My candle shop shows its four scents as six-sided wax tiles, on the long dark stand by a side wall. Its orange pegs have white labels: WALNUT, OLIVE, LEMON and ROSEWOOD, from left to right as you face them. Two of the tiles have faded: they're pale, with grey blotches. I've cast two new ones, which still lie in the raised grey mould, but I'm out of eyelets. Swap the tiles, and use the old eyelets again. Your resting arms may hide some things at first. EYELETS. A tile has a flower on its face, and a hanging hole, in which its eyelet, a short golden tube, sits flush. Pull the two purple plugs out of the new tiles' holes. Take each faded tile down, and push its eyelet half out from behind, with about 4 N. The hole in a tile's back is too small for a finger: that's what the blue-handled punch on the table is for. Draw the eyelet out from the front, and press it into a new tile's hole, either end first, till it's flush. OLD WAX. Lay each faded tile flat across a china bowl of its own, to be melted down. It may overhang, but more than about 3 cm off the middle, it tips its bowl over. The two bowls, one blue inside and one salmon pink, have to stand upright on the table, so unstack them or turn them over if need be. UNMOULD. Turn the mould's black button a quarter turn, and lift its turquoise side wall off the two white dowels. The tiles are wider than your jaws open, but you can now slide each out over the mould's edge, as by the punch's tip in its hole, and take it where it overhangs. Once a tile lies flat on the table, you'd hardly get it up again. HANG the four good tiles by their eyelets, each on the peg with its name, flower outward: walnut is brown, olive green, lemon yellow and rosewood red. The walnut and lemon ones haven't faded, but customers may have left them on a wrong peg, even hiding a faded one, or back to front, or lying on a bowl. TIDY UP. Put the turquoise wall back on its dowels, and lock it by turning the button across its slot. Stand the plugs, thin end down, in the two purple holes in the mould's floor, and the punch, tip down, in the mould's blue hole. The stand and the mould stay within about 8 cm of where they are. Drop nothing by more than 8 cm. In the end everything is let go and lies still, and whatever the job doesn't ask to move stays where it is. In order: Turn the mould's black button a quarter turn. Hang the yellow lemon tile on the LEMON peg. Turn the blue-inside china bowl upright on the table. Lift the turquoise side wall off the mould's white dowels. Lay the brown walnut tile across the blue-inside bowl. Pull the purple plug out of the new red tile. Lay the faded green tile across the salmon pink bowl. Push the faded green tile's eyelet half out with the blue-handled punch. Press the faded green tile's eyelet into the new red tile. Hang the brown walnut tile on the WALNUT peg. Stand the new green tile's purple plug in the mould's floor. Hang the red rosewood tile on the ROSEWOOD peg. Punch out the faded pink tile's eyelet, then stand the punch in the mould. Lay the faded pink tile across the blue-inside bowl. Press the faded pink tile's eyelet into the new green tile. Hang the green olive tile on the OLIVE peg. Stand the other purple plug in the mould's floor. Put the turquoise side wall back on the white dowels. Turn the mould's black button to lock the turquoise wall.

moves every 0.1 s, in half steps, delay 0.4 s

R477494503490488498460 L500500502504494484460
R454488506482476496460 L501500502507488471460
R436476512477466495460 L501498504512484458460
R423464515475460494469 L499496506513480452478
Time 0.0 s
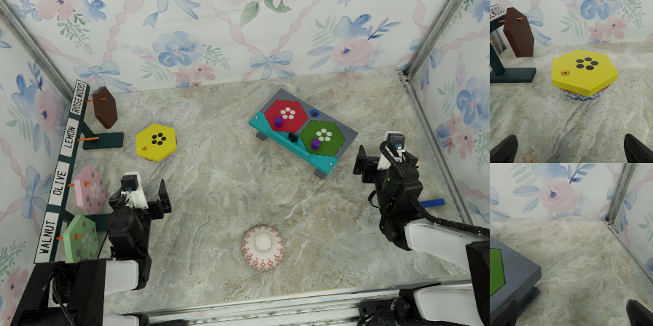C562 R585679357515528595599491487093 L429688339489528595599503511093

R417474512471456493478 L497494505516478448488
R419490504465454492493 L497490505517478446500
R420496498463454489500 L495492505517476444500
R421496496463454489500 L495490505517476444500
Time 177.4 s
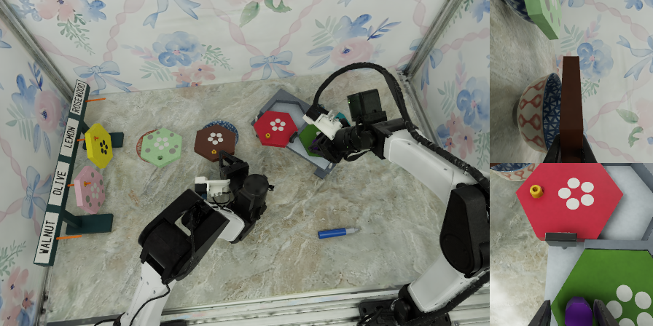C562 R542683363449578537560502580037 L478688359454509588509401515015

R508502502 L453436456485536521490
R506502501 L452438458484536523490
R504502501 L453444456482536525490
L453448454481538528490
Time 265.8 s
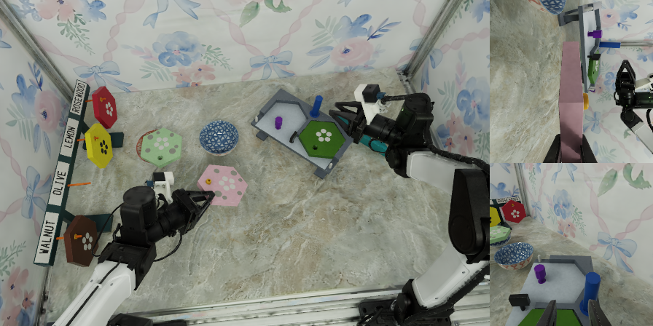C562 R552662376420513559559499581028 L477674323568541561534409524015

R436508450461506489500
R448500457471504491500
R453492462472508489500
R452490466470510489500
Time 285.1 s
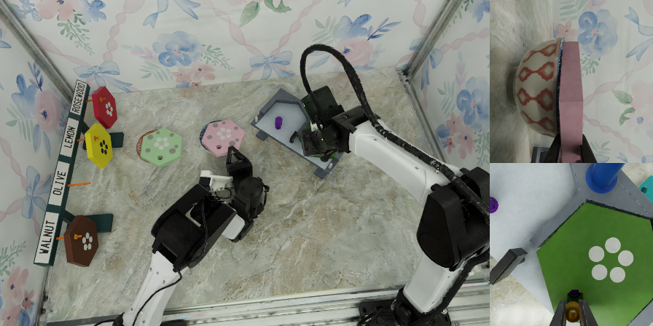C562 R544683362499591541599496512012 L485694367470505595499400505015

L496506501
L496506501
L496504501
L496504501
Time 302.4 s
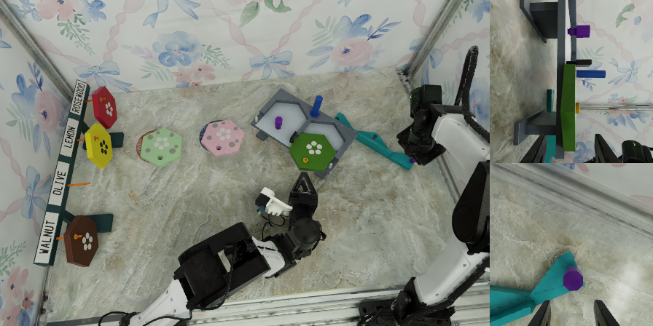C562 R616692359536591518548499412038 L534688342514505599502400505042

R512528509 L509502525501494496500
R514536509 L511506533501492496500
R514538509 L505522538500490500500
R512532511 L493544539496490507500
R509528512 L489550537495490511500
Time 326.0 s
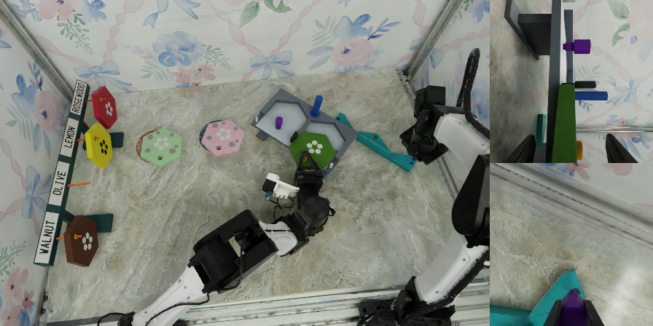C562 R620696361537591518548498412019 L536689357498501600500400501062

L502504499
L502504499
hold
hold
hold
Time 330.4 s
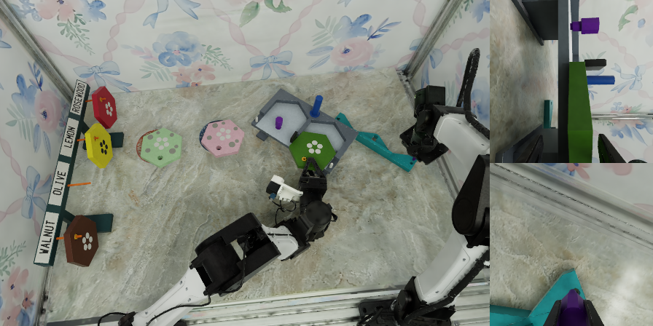C562 R620696361537591518548498412019 L540691354507503600502400502048

L502486500501500496471
L502504500499500504487
L502504500499500504487
L502504500499500504487
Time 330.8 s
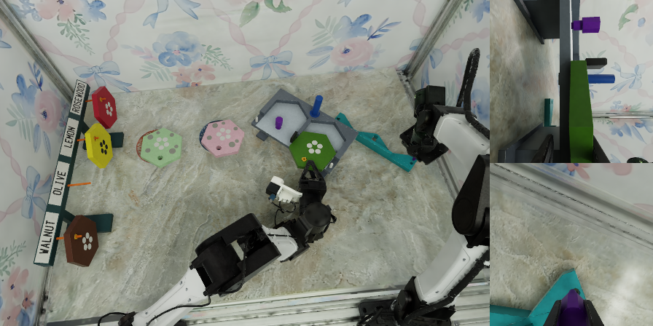C562 R620696361537591518548498412019 L540691353508502600501400501022

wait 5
R500484500 L494502490
R500468500 L488500483
R481444502500490500490 L482492473
R465420510502482500490 L479486466
R465422510502482500490 L486484472
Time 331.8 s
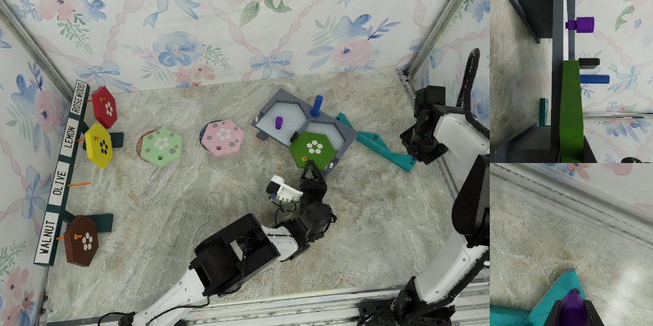C562 R620696361537591518548498412019 L540690353508501600500400501015

R444420512504472501490 L488476471
R431422506503466503490 L485468474500500498490
R429428506501464502490 L483464476
R422428509503460503490 L483450469503508495490
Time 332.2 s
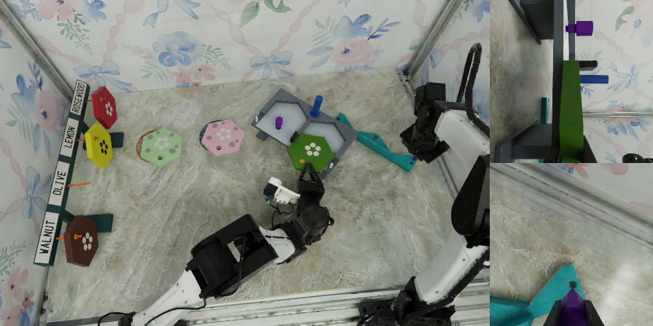C562 R618692360536592516551495414019 L538689350509502600501400502015

R418430510503458503490 L483436465504516491490
R426438508503462503490 L485430468505518487490
R422438509503460503490 L481414467507520489490
R420438508503458503490 L472400469508520492490
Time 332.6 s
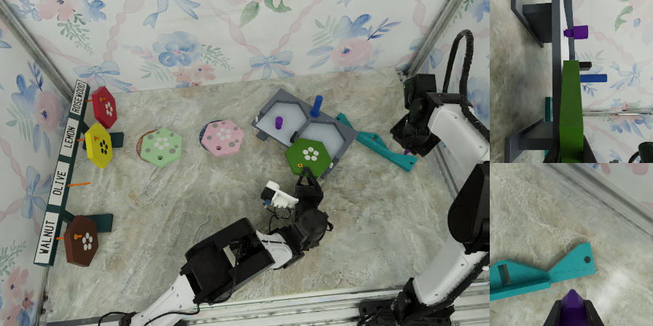C562 R608685361533592520563494423019 L536688347509505600506400504015

R428442508503462503490 L467406474508518494490
R428442508505464505490 L460400476509514498490
R429442506505464505490 L452402478509514506490
R427444506503462505490 L442410476507512514490
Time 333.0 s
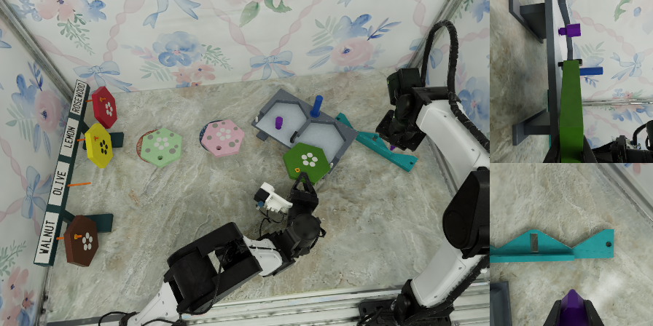C562 R597681363528593523577493437019 L533684341518508598511401506015

R421446506503460505490 L430410482506510518490
R419450506501458504490 L425412487504510519490
R423458505499460504490 L425424487503508521490
R423466505497460503490 L420438490501508523490
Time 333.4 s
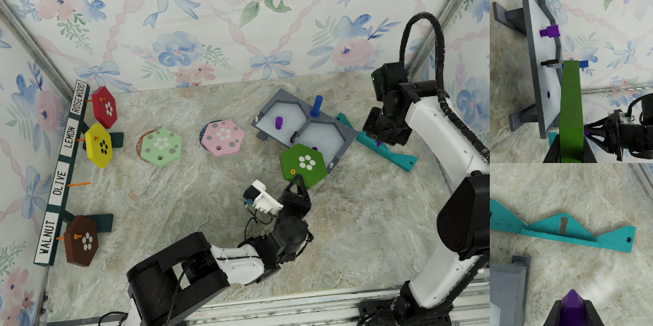C562 R586677364522594526587493452019 L528674335527511596519402506015

R421476504495460503490 L417452493498508526490
R423482503495460503490 L417464497496508526490
R421486502495460503490 L411474502494506525490
R423486503495460503490 L411482504492504525490
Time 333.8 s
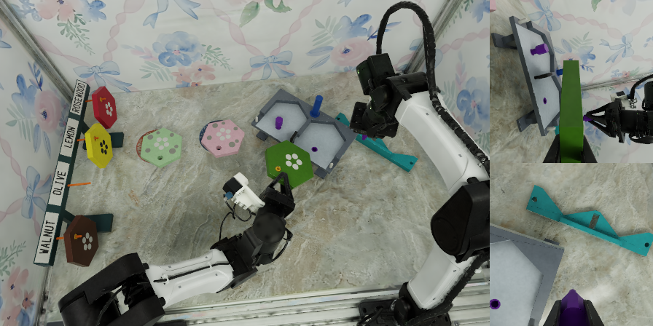C562 R574670365516594531595494469019 L517662331531515594533406505015

R421486506495460503490 L408488505492504527490
R444490503497470503490 L437490506496504518490
R447500500497474503490 L437490506496504518490
R449508496495474503490 L433492507494504517490
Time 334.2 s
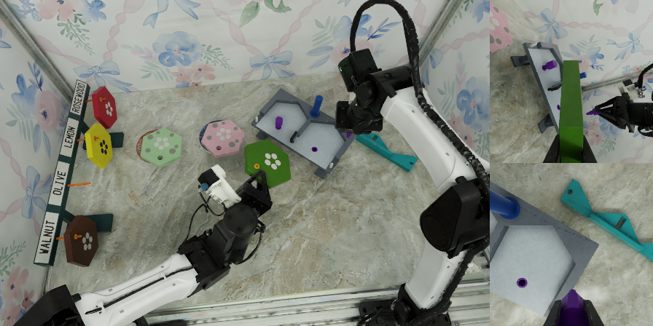C562 R563668365509595531599494488019 L503658330532525592548412507015

R438514500495472503490 L415486511493502521490
R446510504497476505490 L434476511501502513490
R459516501499484506490 L440470513501504513490
R471520501501492504490 L437466514503506515490
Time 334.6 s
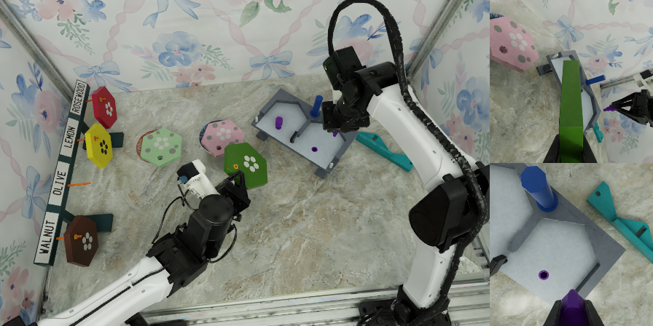C562 R554667366505595530600494502019 L492659330529536588560421512015

R475530500501494504490 L420460518502504519490
R478526499501494504490 L442448521508502510490
R481512502503496505490 L446444520510506511490
R484498509505498505490 L440448521507506514490
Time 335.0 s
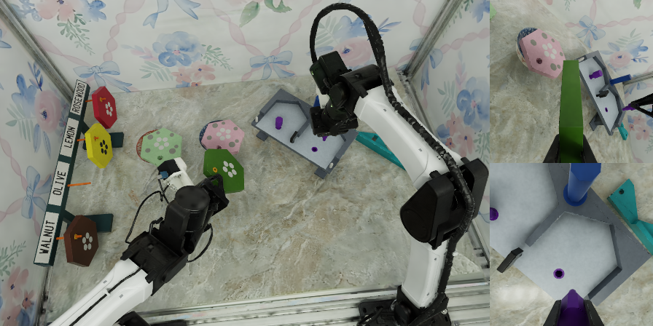C562 R548671365502596527599494512019 L479663329525548584570431518015

R484494507505498505490 L418450524506504520490
R487494505503498505490 L439446525511504515490
R487494503503498505490 L443448524511508515490
R489494504 L437452522510508519490
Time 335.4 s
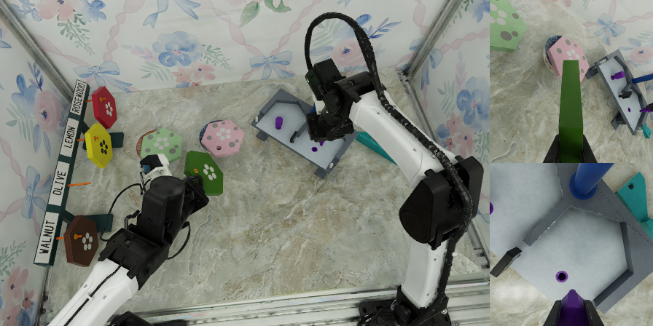C562 R547675365502597526599494513019 L467664329521557580578441522015

R491496502 L418452526507506522490
R494496501 L438452529512506517490
R498496501 L442464528510510519490
L438478527505514522490
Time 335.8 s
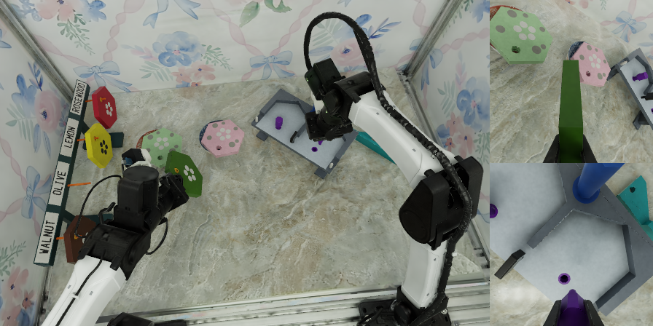C562 R546675365502596527599495514019 L456664329516564575584451524015

L418482528502512525490
L437474531508508520490
L440480527508514520490
L438488527508518520490
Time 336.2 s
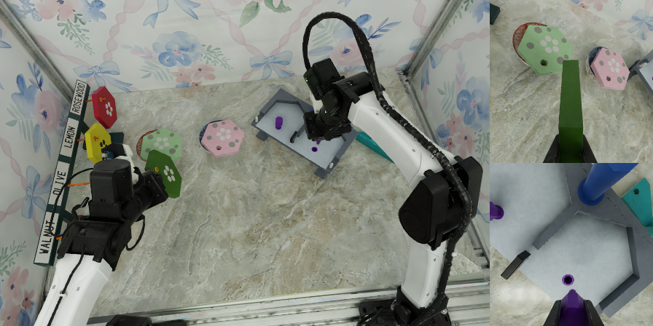C562 R545675365500596527599496514019 L444663330511569572589461524015

L420498527505518524490
L438490529508514520490
L444492528508518520490
L440496529508520520490
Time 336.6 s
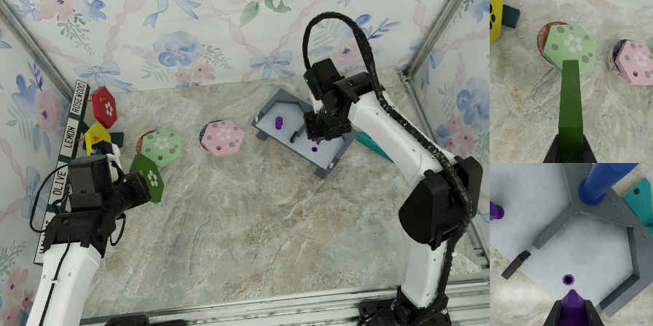C562 R545675365500596527599496514019 L434666329507575566594472521015

L421504529505520522490
L434500530508516518490
L444496528511514515490
L452488530514512511490
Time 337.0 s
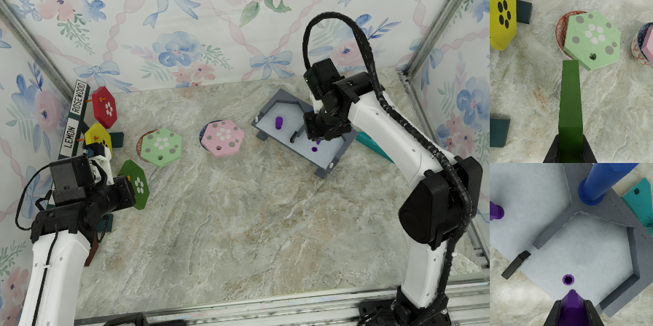C562 R545675365500596527599496514019 L424671328505580560597481516015

L450488531516508510490
L453486532517504508490
L459484534517502506490
L461482536519502506490
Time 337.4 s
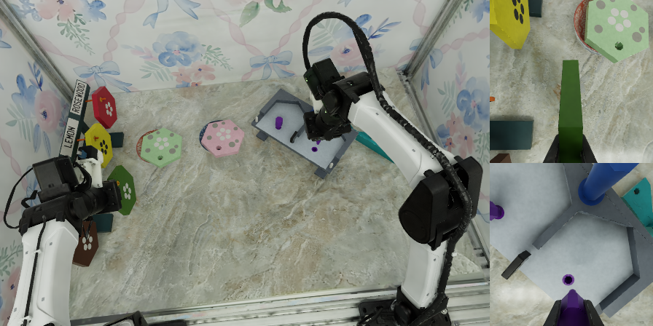C562 R545675365500596527599496514019 L416676328504583555599488510015

L463482537519500505490
L461480536519500505490
L463480535519500505490
L463482535519498505490
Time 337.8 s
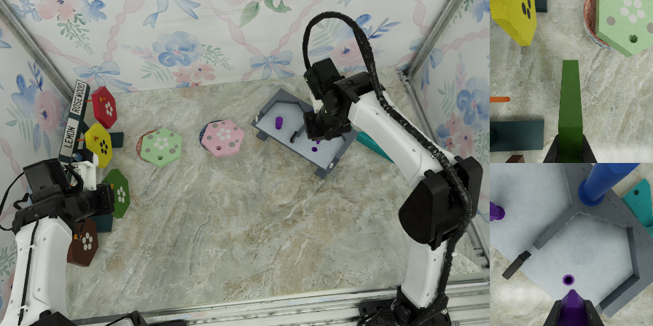C562 R545675365500596528599496514019 L411679327504584554599490507015

L463482535519498505490
L470480534519498505490
L474480533518498504490
L478478532518498504490
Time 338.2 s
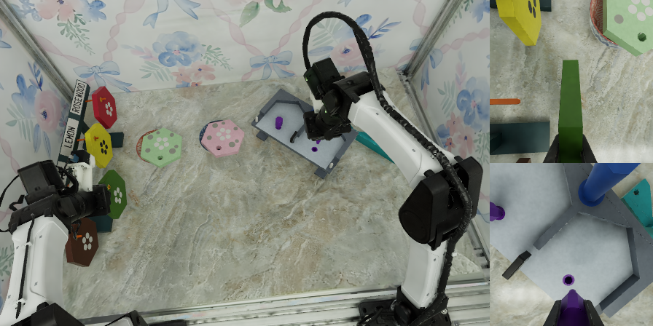C562 R545675365500596528599496514019 L409680327505584554599490506015

L479478530518498504490
L479478530518498504490
L479478530518498502490
L481482528516498504490
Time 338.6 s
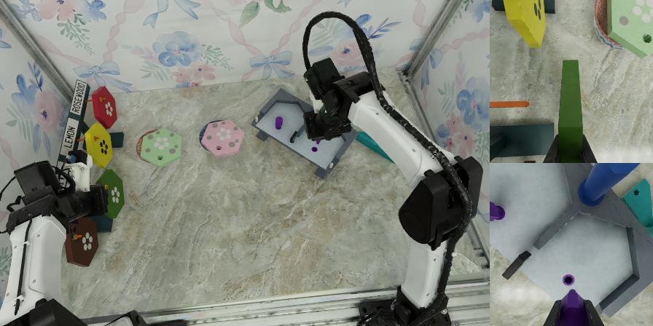C562 R545675365500596528599496514019 L407681327504584555599491506015

L486484524512498503490
L492486517510498502490
L493488511506498501490
L497492505
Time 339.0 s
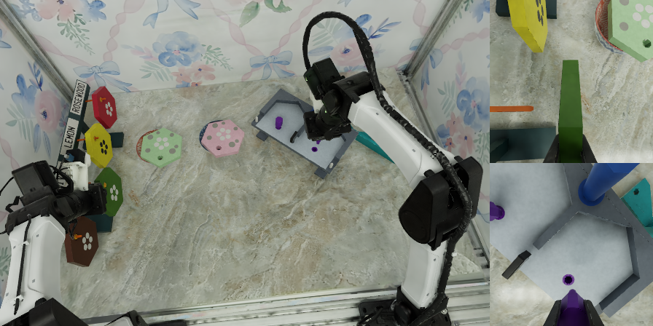C562 R545675365500596527599496514019 L406680329504582557599491506015

L498494501
L498496501
hold
hold
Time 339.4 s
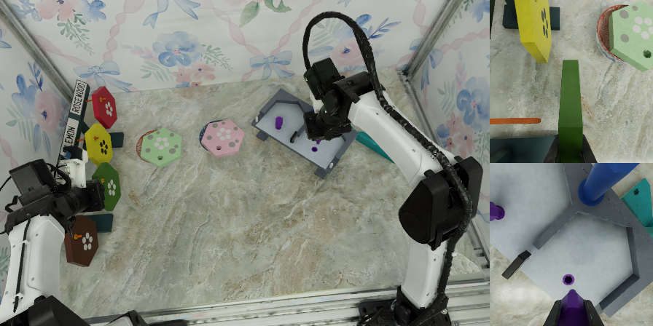C562 R545675365500596527599496514019 L405679331503580561600492506015

hold
hold
hold
hold
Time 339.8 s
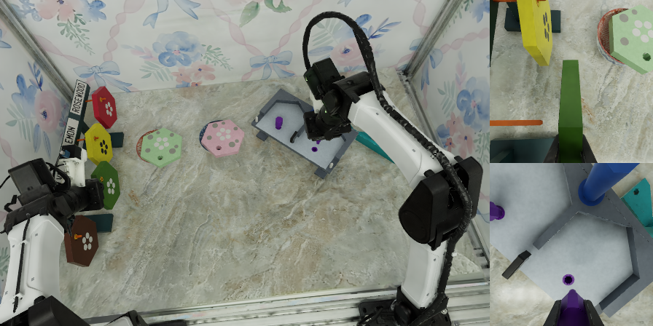C562 R545675365500596527599496514019 L405678331503579561600492506015

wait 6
R498508500 L495506497
R497516497 L490508498
R497522497 L486510497
R497528497 L488510497
R495528495 L492508500
R495526497502500500490 L496508501501506502490
R493526496 L495508503504506501490
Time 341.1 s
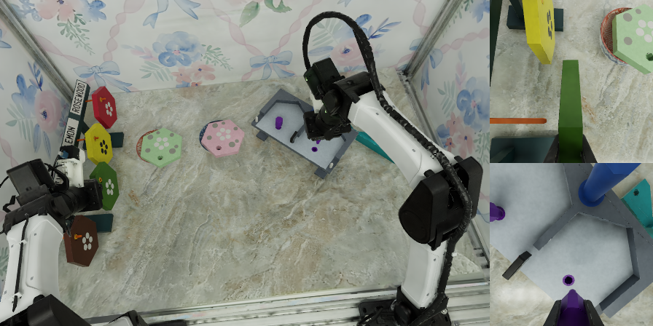C562 R545675365500596528599496514019 L403679331502580561599491508015

R493522496 L495508503504506501490
R492516498 L497506503504506501490
R495510497 L503504505503508503490
R497508497 L507502506503508503490
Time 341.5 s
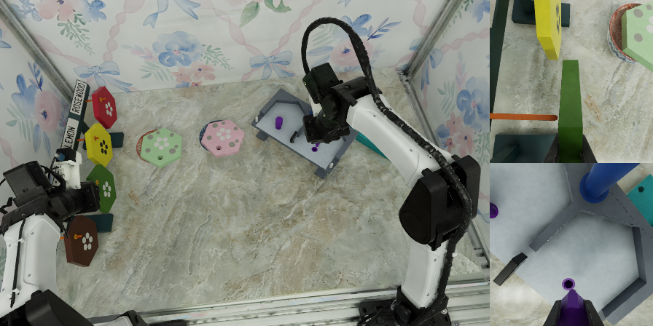C562 R545679365500596527599496514019 L401680330501580559599491510015

R497508495 L507502504504508501490
R497508493 L507502504504506501490
R497510493 L505502503502506500490
R499508496 L506504501
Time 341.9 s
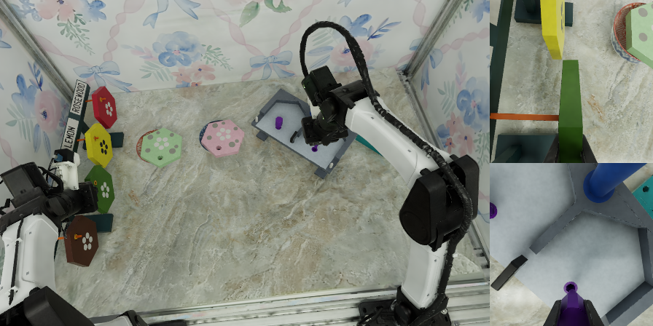C562 R545680365500596528599496515019 L400681330501580560599491510015

R500504498 L505506497
L505508497
L505506497
L503506497
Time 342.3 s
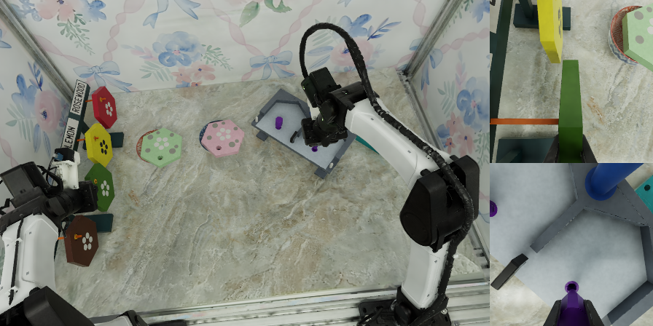C562 R544681365500596528599496515019 L400680331502579561599492508015

L502504499
L502504499
hold
hold
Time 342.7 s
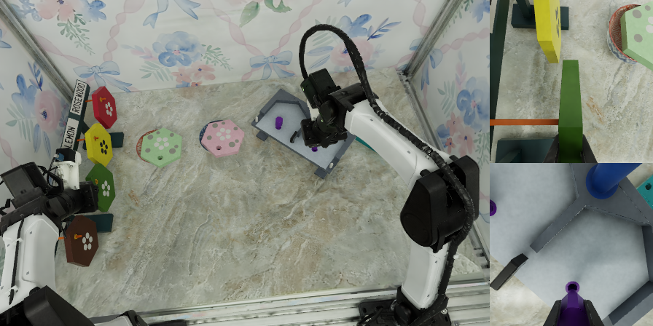C562 R544681365500596528599496514019 L400680331502579561599492507015

hold
hold
hold
R500504500 L496500499
R500510500 L492500498
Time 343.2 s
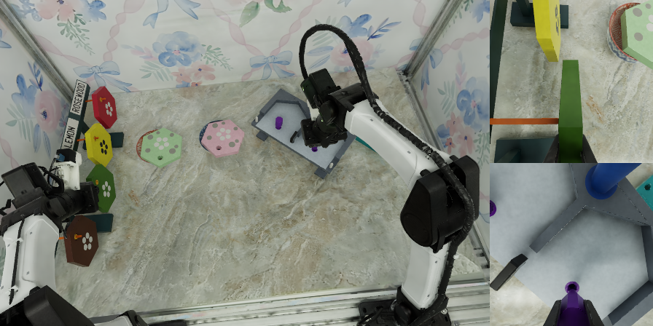C562 R544681365500596528599496514019 L401681331503579561599492507015

R500514498 L490500500
R501514496498498500490 L488498499
R499510498498498500490 L484496498
R499514496494498499490 L482494500
R498512500496498499490 L484492500
R497512503 L484492500
R494508507500500500490 L484492500
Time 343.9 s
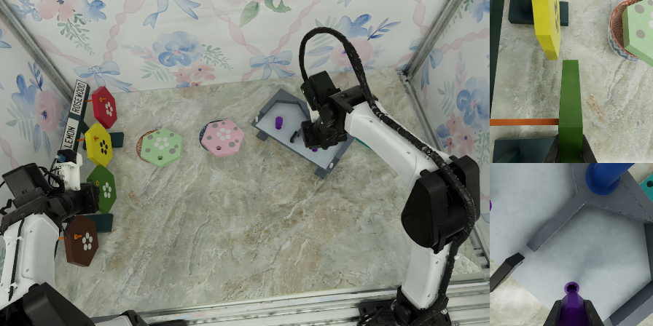C562 R544682364500596528599496514019 L400682330503580560599491506015

R491506512 L484492500
R493506511501500502490 L484492500
R493506511503500503490 L484492500
R494506509507498504490 L484492500501496504490
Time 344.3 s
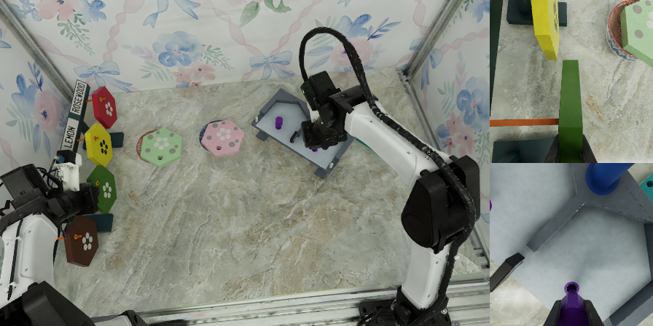C562 R544682364500596528599496514019 L400682330505579561599490505015

R495508503509498504490 L488494499
R498504500511500505490 L494496501
R498496500515500508490 L494498501
R499500496513498505490 L496498501
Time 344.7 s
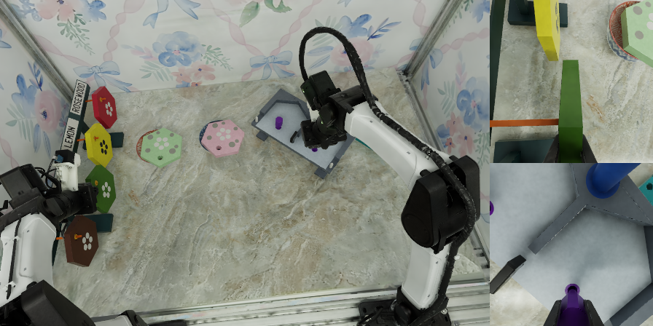C562 R544683365499596529599496514019 L399682331505579561599490505015

R500506490509498504490 L496498501
R503512488 L498498501
R503518486 L496498501
R503518486 L496498501
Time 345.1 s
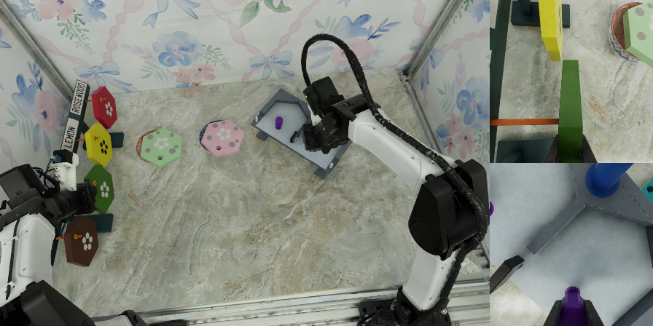C562 R544684364497594535599498514019 L399681330504579561599490506015

R503518486495498497490
R503518486493500496490
R502510490495500497490
R501506494497500497490
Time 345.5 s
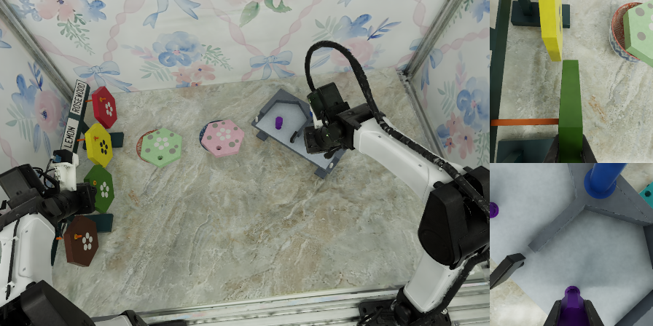C562 R545684364495591540599500514019 L399681330504579561599490506015

R499500498498500500490
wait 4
L492498500
L486498499
L486498499
L486498499
L500500500500500500490
L500500500
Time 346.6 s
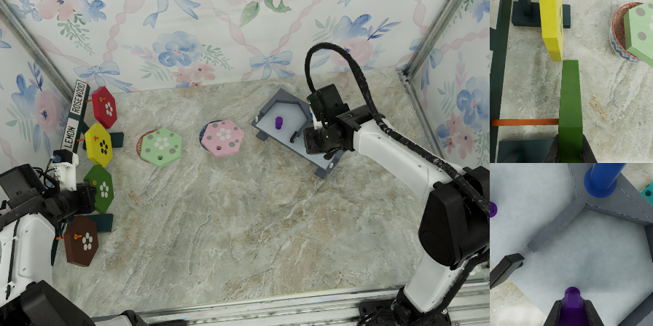C562 R545684364495591541599500514019 L398681330503579561599491506015

hold
L508500500
R500504500 L510500500
L510500500
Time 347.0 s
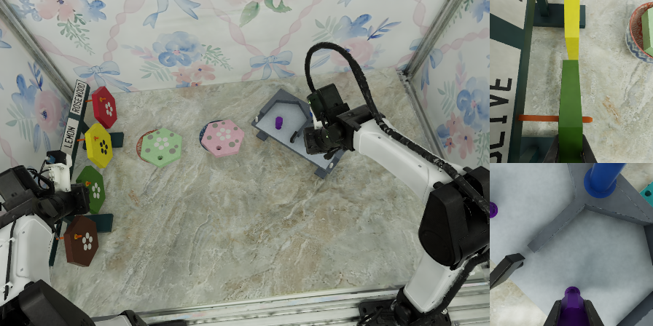C562 R545684364495591541599499514019 L394681330497579561599496510015

R500504500500498500517 L510500500501504494525
R500504500500498500517 L512500501501504494525
R500504500500498500515 L510500500501502496520
R497502505 L519506496497504493500
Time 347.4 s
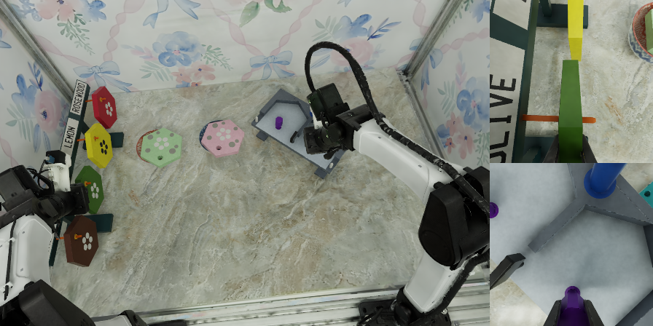C562 R545684364495591540599499514019 L393681330496579561599497510015

R496500507 L522508495496504493500
R496500507 L522508495496504493500
R497500505 L519508496496504493500
R497502505 L513506495497502493500
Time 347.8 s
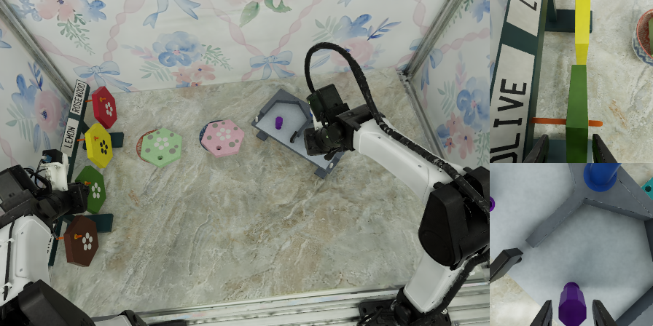C562 R545684363496592539599499514035 L392680330494578562599498511038

R499502504 L511504498
L506502499
R501484494 L504502501
R503466488
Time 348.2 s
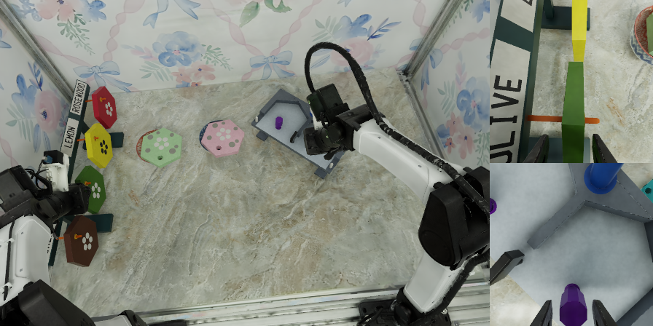C562 R545684363495592540599499514035 L393681330496579561599496511038

R506446483 L501482488
R506426483 L502466476
R531420481503490503493 L501452469
R557424476503482503493 L497446469
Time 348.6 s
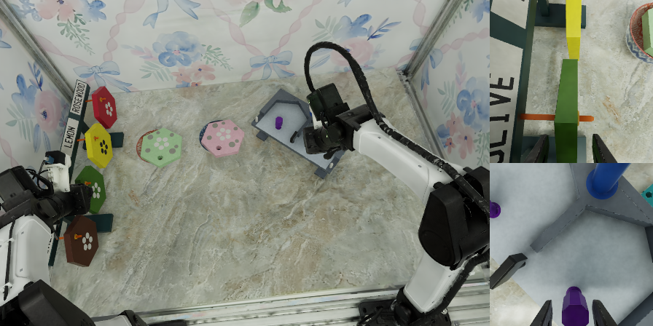C562 R544684363495591540599499514035 L394681330498579561599495510038

R574438474500476502495 L495456468
R591466480498472500500 L498468467
R588496482496464499500 L501470467
R582512482496460501500 L501468469498502501500
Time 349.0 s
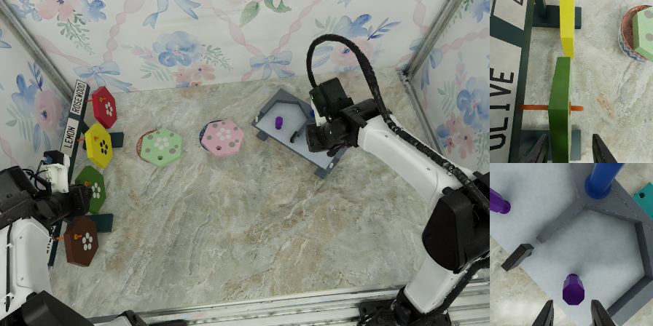C562 R545677362493591540598500517031 L395676327499579561599494510038

R578518491498458501500 L523460481498512501500
R571516502503456503500 L547458490500520502500
R568516510507454504500 L568456497498526501500
R539510507507464506500 L556472499498520501500
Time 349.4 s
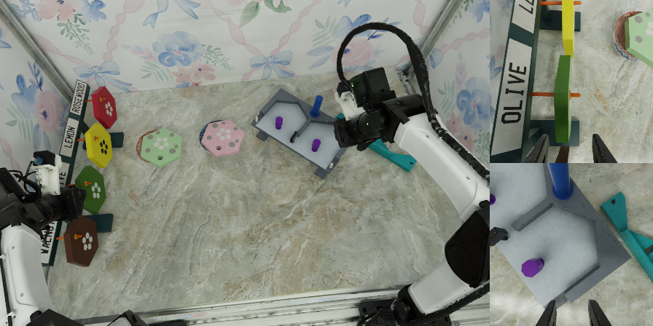C562 R561671361488591540596501527028 L396670324498579561599494510038

R539518511507464506500 L556472499498520500500
R544532514505464505500 L557474501498522500500
R556546515503462507500 L569466504498526501500
R545542510499472504500 L554470504500520502500
